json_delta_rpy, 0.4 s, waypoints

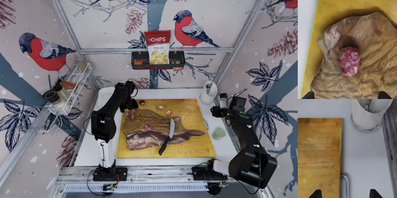R 345 -393 197, 70 0 -72, -1 -100 0, 53. L 377 204 152, 5 0 -100, 33 -94 1, 71. Camera -126 62 876, 65 0 -76, -1 -100 -1

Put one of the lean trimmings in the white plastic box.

{"right": {"position": {"x": 0.0, "y": 0.7, "z": 0.1}, "rotation": {"roll": 0.0, "pitch": -0.1, "yaw": 0.1}}, "left": {"position": {"x": 3.7, "y": -5.1, "z": -77.8}, "rotation": {"roll": 0.5, "pitch": 0.6, "yaw": 4.2}, "grip": 0.81}}
